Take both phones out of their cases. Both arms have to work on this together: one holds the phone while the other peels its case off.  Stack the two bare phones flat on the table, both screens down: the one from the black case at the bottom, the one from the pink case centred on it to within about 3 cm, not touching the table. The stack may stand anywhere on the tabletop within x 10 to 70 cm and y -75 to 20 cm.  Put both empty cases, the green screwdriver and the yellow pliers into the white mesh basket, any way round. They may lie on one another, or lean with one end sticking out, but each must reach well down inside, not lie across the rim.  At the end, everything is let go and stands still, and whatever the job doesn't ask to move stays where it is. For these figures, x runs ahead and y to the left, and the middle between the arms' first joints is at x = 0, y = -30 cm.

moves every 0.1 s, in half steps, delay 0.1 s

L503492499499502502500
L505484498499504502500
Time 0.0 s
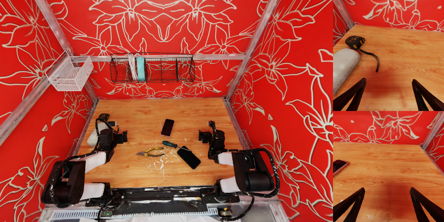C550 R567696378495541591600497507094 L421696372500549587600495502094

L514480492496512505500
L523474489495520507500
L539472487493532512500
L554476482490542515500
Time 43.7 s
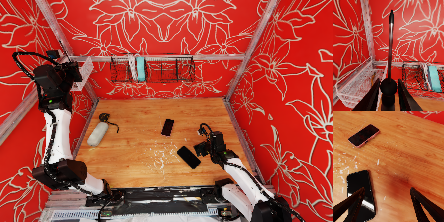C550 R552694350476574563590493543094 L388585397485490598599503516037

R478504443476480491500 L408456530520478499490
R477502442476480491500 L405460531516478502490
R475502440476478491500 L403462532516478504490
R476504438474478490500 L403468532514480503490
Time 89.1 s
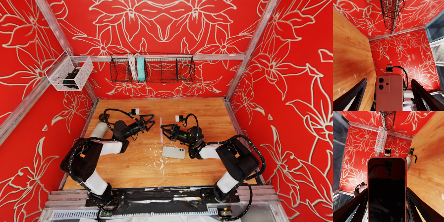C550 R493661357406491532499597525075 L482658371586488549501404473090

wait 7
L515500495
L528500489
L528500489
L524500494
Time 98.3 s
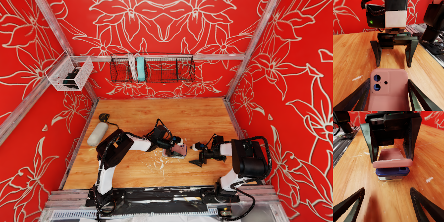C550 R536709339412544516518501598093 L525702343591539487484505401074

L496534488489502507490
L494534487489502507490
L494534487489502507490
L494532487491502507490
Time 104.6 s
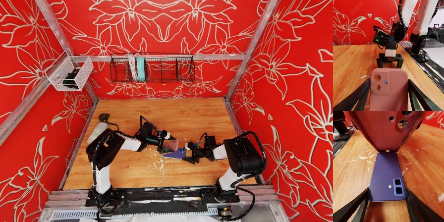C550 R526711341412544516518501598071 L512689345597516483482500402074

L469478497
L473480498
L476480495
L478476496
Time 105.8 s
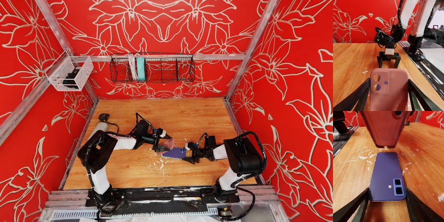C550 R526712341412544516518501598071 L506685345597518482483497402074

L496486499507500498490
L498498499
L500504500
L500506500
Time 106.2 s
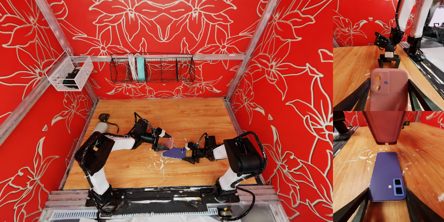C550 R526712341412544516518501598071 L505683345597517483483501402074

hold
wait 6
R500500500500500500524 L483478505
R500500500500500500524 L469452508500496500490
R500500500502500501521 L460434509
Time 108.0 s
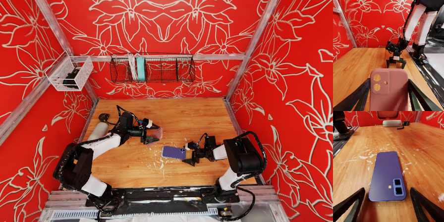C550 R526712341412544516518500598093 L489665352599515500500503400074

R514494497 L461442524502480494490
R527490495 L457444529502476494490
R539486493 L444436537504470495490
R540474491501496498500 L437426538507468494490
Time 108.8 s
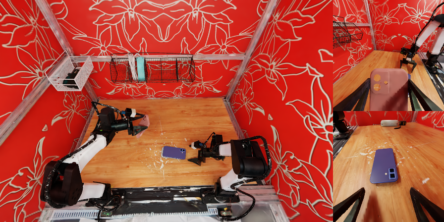C550 R536708342413545519521499598093 L471649361596510527527506404074

R519400477494494481500 L410384558510454491490
R521392478488496474500 L406380557510452489490
R515428476484498479500 L417392550508456490490
R509470469480500486500 L426406543505460491490
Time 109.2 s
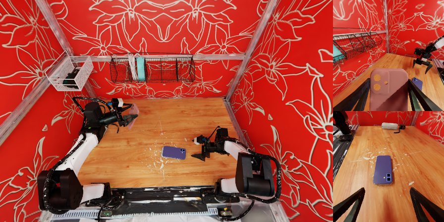C550 R539692343416550520518492598093 L456635370587504549548508413074

R505504468478500490500 L434414540505464491490
R505506476484500492500 L435416538507466492490
R503502486491500495500 L432416539507466492490
R503500491495500496500 L432414539507464492490
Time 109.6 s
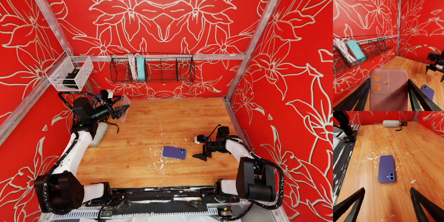C550 R539691340417554516518498598093 L446625376578500563563508422074

R502498494 L432418541507464492490
R503496499 L430424545505464491490
R502494501 L429430548503464491490
R500494504 L426430549502464490490
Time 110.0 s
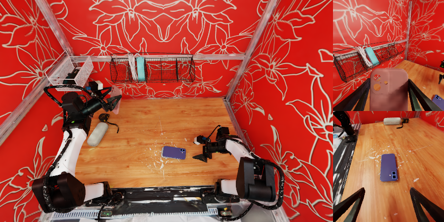C550 R540691338418556514518501598093 L436613380567495574574510433074

R500494504 L427428548504462489490
R500496504 L426428545504462489490
R500498504 L426428543504462489490
L424428544504462489490
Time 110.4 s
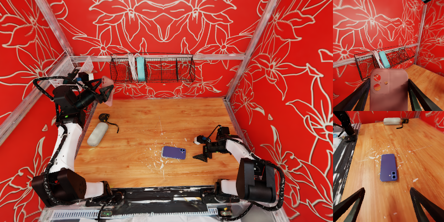C550 R540691339418556515518500598093 L426604386554492583584508446074

L422428544504462489490
L441448532503472492490
L441450532503472492490
L439448533503470491490
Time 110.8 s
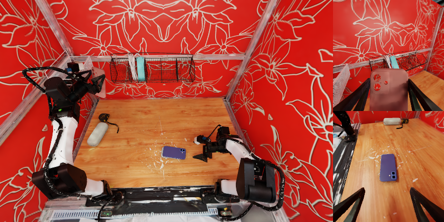C550 R540691339418556515518500598093 L417595392542489590591507459074

L428434539505464491490
L443448528505472491490
L441448527505470491490
L436448530503470491490
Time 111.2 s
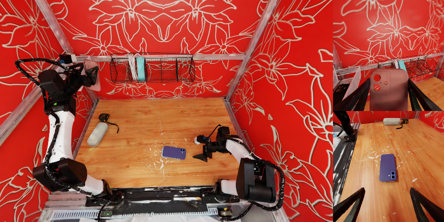C550 R540691339418556515518499598093 L409588396530486594595505471074

L425434536505466491490
L439450526505472491490
L435460525505474491490
L428464527505474491490
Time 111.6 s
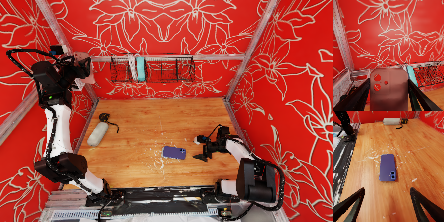C550 R540691339418556515518499598093 L401580401518484597598504482074

L417456533507472492490
L409460532511474493490
L408466530513478494490
L411472527513482494490
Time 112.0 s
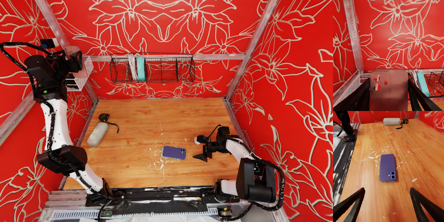C550 R540691339418556515518499598093 L390575405507480598600503493074

L411476527515486495490
L412478525516488497490
L418476521518490498490
L427496524511494500490
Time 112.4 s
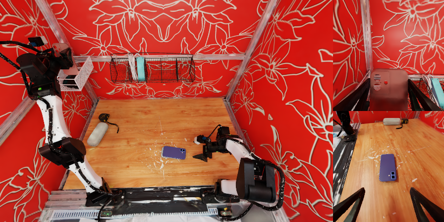C550 R540691339418556515518499598093 L374575410499477597600501502074

L441514527504496501490
L466534528493498502490
L487542525487500501490
L497544520483500500490
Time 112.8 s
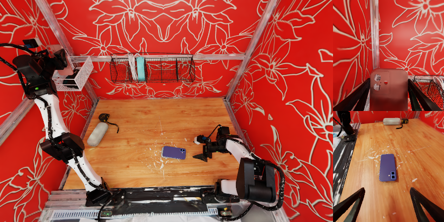C550 R540691339418556515518500598093 L365579414496479598600500504074

L501534515487500501490
L499532515487498501490
L499528515489498502490
L497526514490498503490
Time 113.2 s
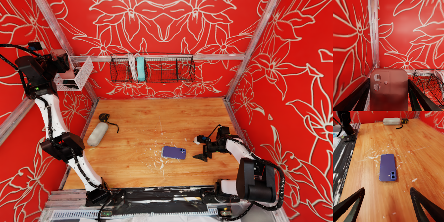C550 R540691339418556515518500598093 L365585415496488599600500504074

L498522512492498504490
L498520512495498502490
L498518512495500502490
L500520513493500502490
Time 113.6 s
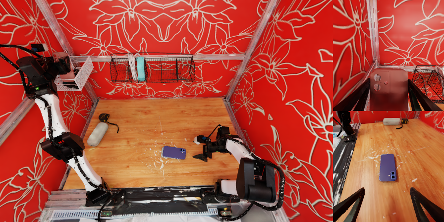C550 R540691339418556515518500598093 L365588416496493600600500504074

L498520512493500502490
L498512510
L499502508
L500496506
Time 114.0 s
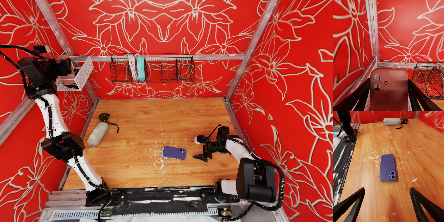C550 R540691339418556515518500598093 L364592416496497600600500504074

L500492506
L499492508505498504514
L500492506505498504513
L500494506504498501512
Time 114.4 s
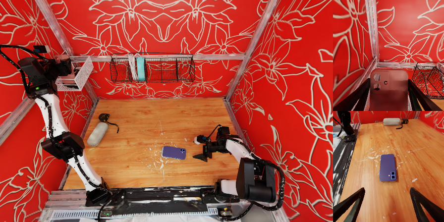C550 R540691339418556515518500598093 L364592417496497600600500504080

L500494504
L500496504
hold
hold
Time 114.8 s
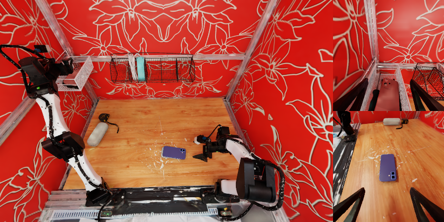C550 R540691339418556515518500598093 L365591417497496600600501503086

hold
hold
hold
hold
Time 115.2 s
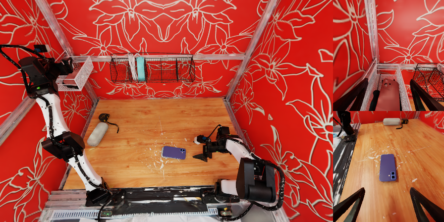C550 R540691339418556515518500598093 L365591417496495600600501504086

hold
L513478475
L529454451
L542446428496498499500
L554432405496496500500
L554428405
L555454403493494502500
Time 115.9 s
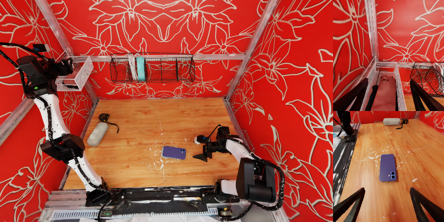C550 R540691339418556515518500598093 L368588412495499600600500505086

L550494410485488499500
L541526424478488496500
L541532424476486495500
L536528420477484498500
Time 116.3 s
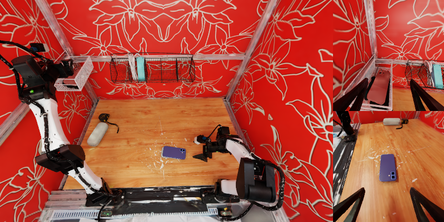C550 R540691339418556515518500598093 L376585400491504600600499509086

L537528418477482498500
L529516432483486500500
L523512438487488501500
L518516445487490500500
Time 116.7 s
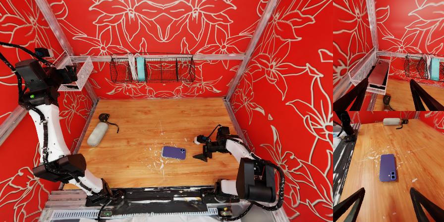C550 R540691339418556515518500598093 L382588392485512598599499515086

L517524449485490499500
L518516451487492500500
L517508453489494500500
L517506455491494501500
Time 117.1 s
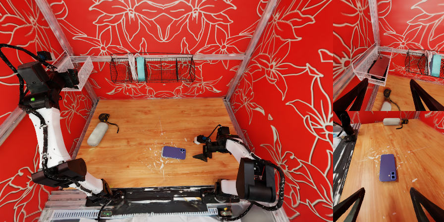C550 R540691339418556515518500598093 L384591387481518597598499519086

L516506457493494502500
L515506459493496502500
L515504459494496500500
L512502462494496500500
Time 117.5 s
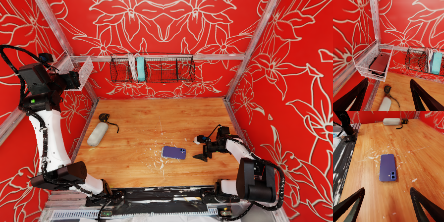C550 R540691339418556515518500598093 L385592385479521595598500522086

L512502468
L509502471
L508498473
L508496473
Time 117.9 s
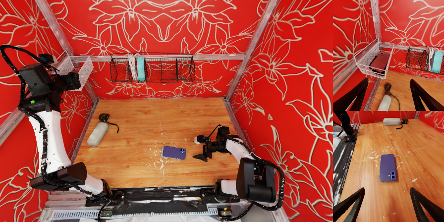C550 R540691339418556515518500598093 L386593383478523595597500523086

L509496476
L509494476
L508494477
L506496485
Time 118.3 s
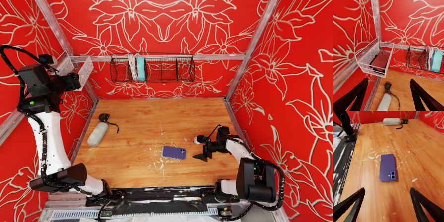C550 R540691339418556515518500598093 L386593381477523595597500523086

L502502494
L499508504
L498510506
L498506506
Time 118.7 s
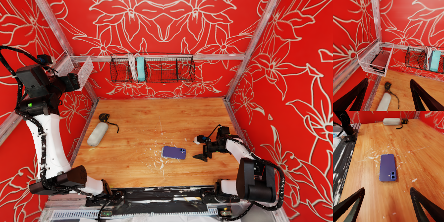C550 R540691339418556515518500598093 L387592379477523595597500523086

L498502506
L499502504
L499502504
L499500504
L499502504
L499500504
L499500504
L499500504
hold
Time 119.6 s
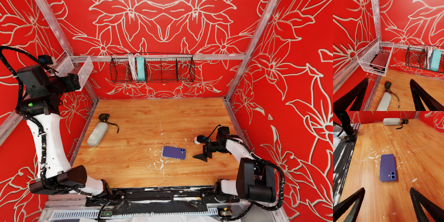C550 R540691339418556515518500598093 L387593380478524595597500523086

hold
L501494498
L501494498
L501494498
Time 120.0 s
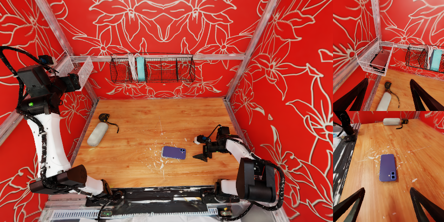C550 R540691339418556515518500598093 L387593380478524594597500523086

L501496498
L501496498
L501496498
